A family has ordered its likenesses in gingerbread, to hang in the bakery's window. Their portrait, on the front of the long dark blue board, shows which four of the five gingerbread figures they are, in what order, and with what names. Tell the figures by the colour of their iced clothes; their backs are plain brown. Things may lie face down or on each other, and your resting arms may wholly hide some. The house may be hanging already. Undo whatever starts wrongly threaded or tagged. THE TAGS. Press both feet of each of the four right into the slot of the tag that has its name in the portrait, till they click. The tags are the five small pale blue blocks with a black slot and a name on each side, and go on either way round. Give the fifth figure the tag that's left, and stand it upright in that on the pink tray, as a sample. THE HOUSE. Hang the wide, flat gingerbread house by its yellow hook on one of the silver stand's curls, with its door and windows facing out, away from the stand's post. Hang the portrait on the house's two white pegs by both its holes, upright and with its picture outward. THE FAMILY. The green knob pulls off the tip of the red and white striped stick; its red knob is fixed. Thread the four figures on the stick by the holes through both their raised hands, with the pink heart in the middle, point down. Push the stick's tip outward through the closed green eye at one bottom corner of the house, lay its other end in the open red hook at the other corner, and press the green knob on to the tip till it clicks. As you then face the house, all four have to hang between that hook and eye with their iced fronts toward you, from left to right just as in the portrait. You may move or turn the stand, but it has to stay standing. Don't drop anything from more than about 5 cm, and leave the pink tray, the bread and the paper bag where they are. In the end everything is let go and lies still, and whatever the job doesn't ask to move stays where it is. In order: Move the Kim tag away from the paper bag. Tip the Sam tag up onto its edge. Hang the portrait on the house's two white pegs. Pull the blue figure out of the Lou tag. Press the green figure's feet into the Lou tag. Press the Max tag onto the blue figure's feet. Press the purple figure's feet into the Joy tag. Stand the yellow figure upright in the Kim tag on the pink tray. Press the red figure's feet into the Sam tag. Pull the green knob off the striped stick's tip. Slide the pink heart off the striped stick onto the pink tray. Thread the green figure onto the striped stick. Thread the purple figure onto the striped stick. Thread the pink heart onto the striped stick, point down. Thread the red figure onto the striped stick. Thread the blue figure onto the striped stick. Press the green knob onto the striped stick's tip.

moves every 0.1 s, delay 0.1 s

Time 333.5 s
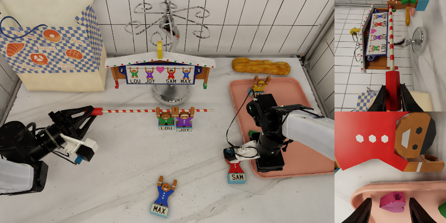C556 R574675323514599500494500600056 L452640344572500569505600495020

hold
hold
hold
hold
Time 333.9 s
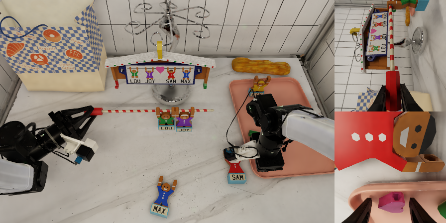C556 R574676323515599501494500600056 L452640344572500569505600495020

R500500500500500500460
R500500500500500500460
R500500500500500500461
R500500499500500500466
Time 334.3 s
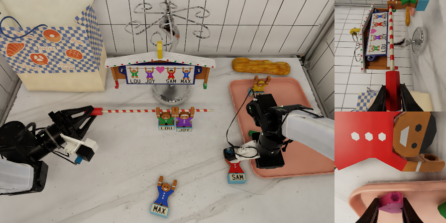C556 R574676323515599501494500600034 L452640344572500569505600495020

R500500500500500500466
R500500500500500500466
R499495501
R500491500
R499481501501500500490
R498472502502500500490
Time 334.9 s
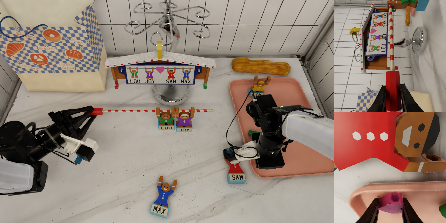C556 R574676322515599500494501600034 L452640344572500569505600495020

R494467506510500500490
R490465509517500500490
R487469510522501500490
R484475512525501500490
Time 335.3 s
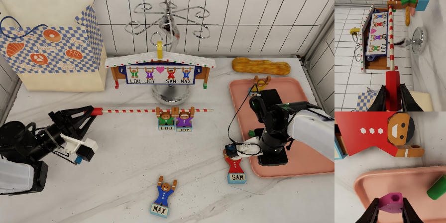C556 R573667324515598511493490599034 L452640344572500569505600495020

R483478516528502501490
R483477520530502501490
R483473524532502502490
R483471526533503502490
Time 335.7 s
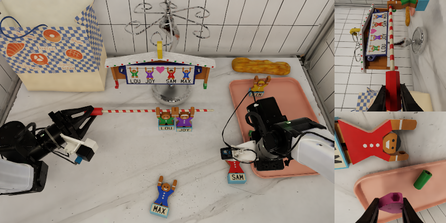C556 R568664325516593533491468594034 L452640344572500569505600495020

R483470527534503502490
R483469526534503502490
R482467527535503503490
R482464527536504504490
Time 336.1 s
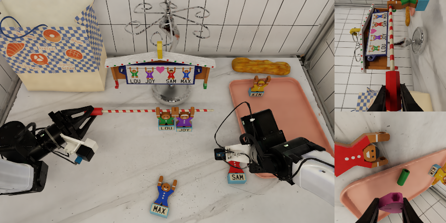C556 R565661328516583553490448585034 L452640344572500569505600495020

R482462528537504505490
R482460527537504505490
R482458527538504505490
R482455526539503506490
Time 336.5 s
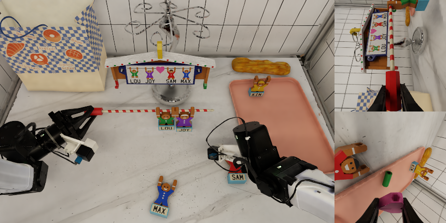C556 R559657332517565574488426567034 L452640344572500569505600495020

R482453525539503506490
R482452525539503506490
R481452524539502506490
R482451521539502507490
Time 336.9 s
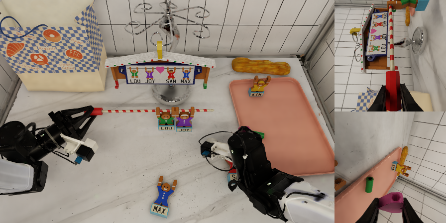C556 R555652337516545588487412547034 L452640344572500569505600495020

R482448519539502508490
R481444518540502509490
R480447513535501509490
R481452508528501510490
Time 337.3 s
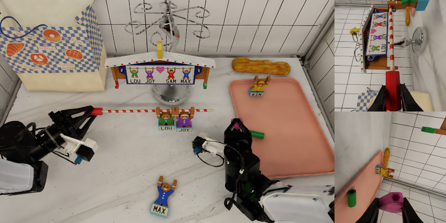C556 R550649342515521597485404524034 L452640344572500569505600495020

R484455503523501510490
R486461502518501510490
R489468503515501509490
R489473502512501508490
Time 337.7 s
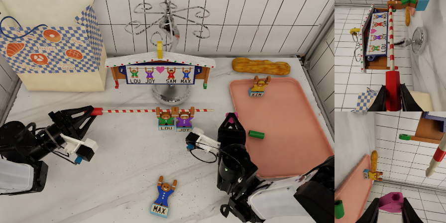C556 R546643343515508599487401510034 L452640344572500569505600495020

R489477502510501508490
R487479501509501508490
R487480501508501508490
R490481501507500507490
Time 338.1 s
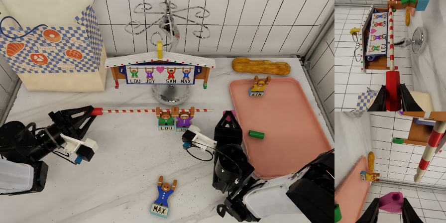C556 R543641344515504599488401506034 L452640344572500569505600495020

R493482501507500507490
R495483501507500507490
R496484501507500506490
R495483501507500507490
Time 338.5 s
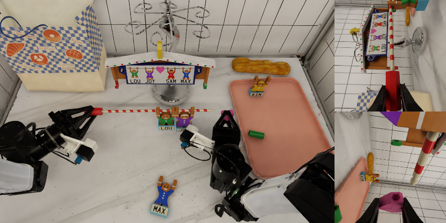C556 R542641344515504599488401506034 L452640344572500569505600495020

R495483501507500507490
R496484501506500506490
R497489500504500505490
R499494500502500503490
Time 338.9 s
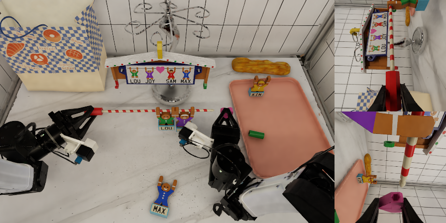C556 R541638344515500599491400502034 L452640344572500569505600495020

R500497500
R500497500
R500498500
hold
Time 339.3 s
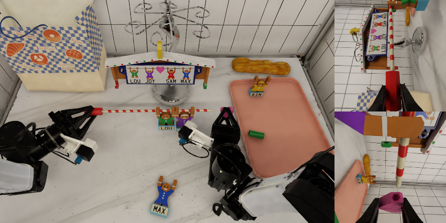C556 R541637344516500599493400501034 L452640344572500569505600495020

hold
hold
R498499500
R496500500
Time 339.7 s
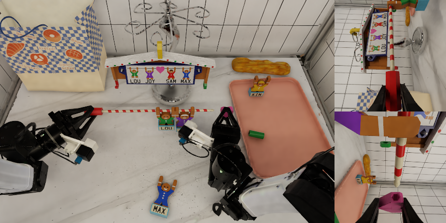C556 R541637344516499599494400500034 L452640344572500569505600495020

R493501500500500501490
R492503501499500501490
R491505501499501502490
R493508501
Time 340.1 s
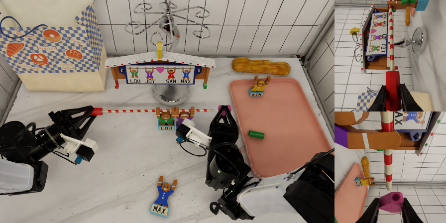C556 R539635344515498599497400498034 L452640344572500569505600495020

R493511501497501499490
R494514501496501498490
R496514501496501498490
R497514501496500497490
